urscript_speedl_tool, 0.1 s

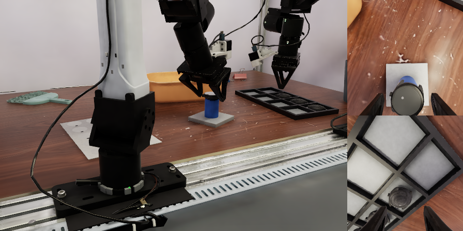R 338 216 969, -2 100 7, 45 -5 89, 49. L 90 195 758, 33 88 35, 75 -1 -67, 63. Camera 266, 0 32 95, 100 0 0

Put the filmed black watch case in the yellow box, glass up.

speedl(in_tool([0.000, 0.000, 0.000, -0.02, 0.01, -0.02]), a=5) # right
rq_move(124) # right
speedl(in_tool([0.000, 0.000, 0.000, 0.00, 0.00, 0.00]), a=5) # left
rq_move(79) # left
